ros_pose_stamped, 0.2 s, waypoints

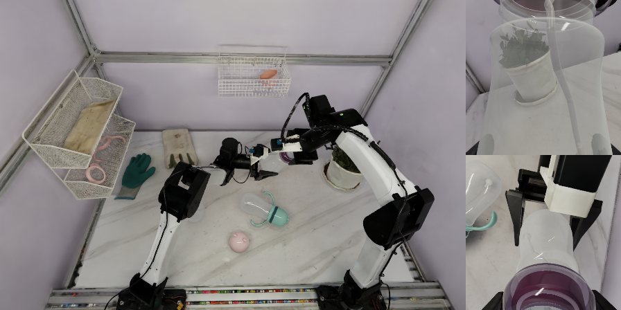R 387 -134 254, 33 33 -88, 92 12 39, 67. L 424 -102 151, -7 -100 -2, -95 7 -29, 78. Camera -143 82 870, 65 -3 -76, -2 -100 2
right_pose: {position: {x: 0.3867, y: -0.1344, z: 0.2538}, orientation: {x: 0.620, y: 0.747, z: 0.239, w: 0.023}}
right_gripper: {position: 0.0674}
left_pose: {position: {x: 0.4240, y: -0.1017, z: 0.1511}, orientation: {x: 0.405, y: -0.590, z: 0.547, w: 0.435}}
left_gripper: {position: 0.0779}

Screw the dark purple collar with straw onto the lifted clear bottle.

right_pose: {position: {x: 0.3831, y: -0.1332, z: 0.2497}, orientation: {x: 0.792, y: 0.564, z: 0.229, w: -0.046}}
right_gripper: {position: 0.0267}
left_pose: {position: {x: 0.4240, y: -0.1027, z: 0.1577}, orientation: {x: 0.396, y: -0.591, z: 0.552, w: 0.435}}
left_gripper: {position: 0.0372}
